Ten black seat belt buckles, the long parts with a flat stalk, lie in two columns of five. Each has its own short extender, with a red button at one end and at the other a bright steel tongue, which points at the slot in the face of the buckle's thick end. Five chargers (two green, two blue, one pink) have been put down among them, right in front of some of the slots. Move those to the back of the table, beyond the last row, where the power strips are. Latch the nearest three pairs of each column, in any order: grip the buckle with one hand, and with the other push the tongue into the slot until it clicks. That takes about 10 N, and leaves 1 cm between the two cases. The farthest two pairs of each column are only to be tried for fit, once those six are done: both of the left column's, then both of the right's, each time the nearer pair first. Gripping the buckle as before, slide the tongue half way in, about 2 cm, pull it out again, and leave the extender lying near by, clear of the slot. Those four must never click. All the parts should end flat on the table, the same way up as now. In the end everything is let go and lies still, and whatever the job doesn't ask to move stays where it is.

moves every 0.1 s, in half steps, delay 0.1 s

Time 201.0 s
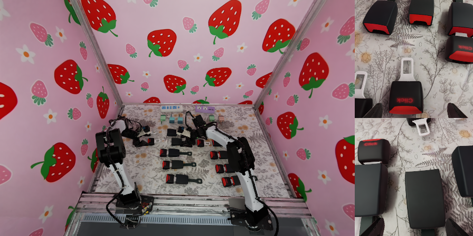C551 R501714370427569498505507600068 L446711371569571510515500401072

R474468514513494509500 L509496504501498491500
R472468513515494510500 L507498507503496492500
R471466514515494510500 L509500508503496492500
R469464513516494508500 L509500508503496492500
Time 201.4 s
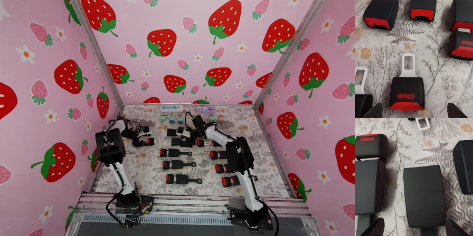C551 R501716370429570498505508600068 L445712371568572511515500401072

R467462514516494508500 L510502507500496493500
R468460512517494511500 L512498503499496490500
R468456512516494513500 L516494501499496490500
R469456511516494513500 L519488501501498488500
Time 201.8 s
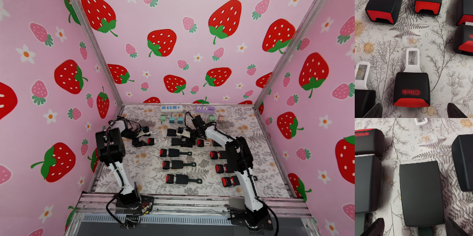C551 R501717371430572499506508600068 L443714372567573512517501401071

R469454511514492514500 L520488499501498488500
R469456511514492514500 L521486497501498488500
R469456511514492514500 L521486497501498488500
R472464506511494512500 L521486497501500488500
